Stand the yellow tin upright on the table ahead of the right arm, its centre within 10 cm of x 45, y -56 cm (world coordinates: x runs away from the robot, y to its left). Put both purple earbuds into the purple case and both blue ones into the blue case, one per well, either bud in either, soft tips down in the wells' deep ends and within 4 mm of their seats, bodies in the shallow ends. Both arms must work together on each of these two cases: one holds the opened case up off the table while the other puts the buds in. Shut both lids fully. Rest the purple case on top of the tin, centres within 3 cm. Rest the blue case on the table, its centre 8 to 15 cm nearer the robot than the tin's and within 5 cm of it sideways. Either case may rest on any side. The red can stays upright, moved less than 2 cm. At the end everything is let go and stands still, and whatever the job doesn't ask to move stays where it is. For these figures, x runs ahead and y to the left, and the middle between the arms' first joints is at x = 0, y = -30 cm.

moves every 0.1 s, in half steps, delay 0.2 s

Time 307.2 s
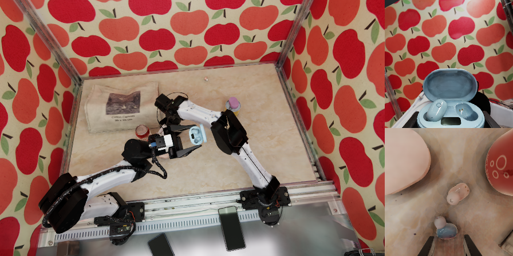C561 R465740370470595487425485564030 L501657331593464511524534409059

R499514492
R499514492
R499514492
R500512494
R500512497
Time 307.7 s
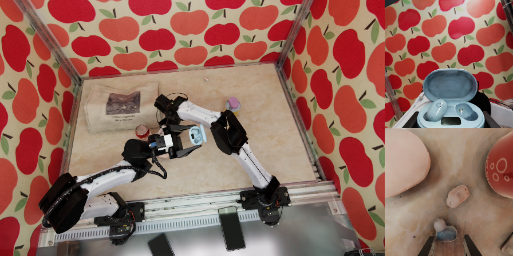C561 R465740370470595487425485564030 L501657331593464511524534409059

R503510500
R503510500
R503508500
R502504501
hold
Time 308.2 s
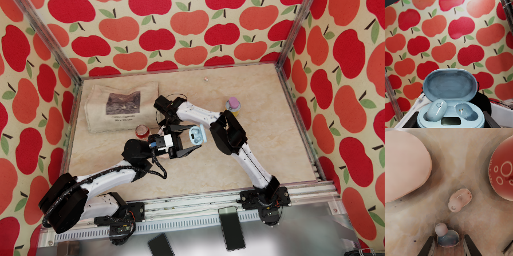C561 R465741369471595487425486564030 L501657331593464511524534409059

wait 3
R497494500
R496490499
R494490500
R494490500
R494490500
R494490500
R494490500
R494490500
R494492500
R497494500
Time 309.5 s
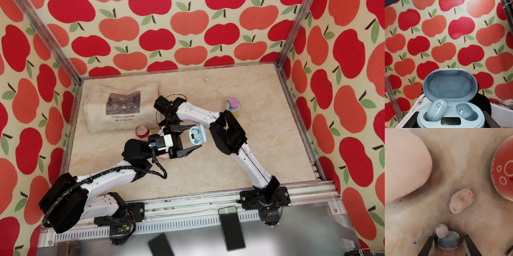C561 R465742369471595487425486565030 L501657331593464511524534409059

hold
hold
hold
hold
hold
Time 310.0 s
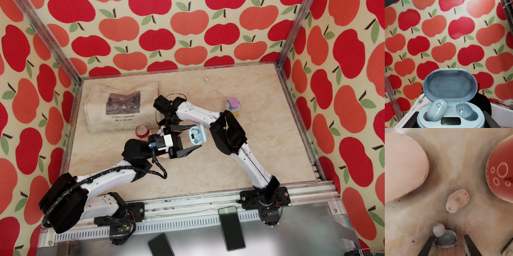C561 R464741369471595487425486564030 L501657331593464511524534409059

hold
R500500500500500500495
R500500500500500500495
R500500500500500500492
R500500500500500500492
R500500500500500500492
R500500500500500500492
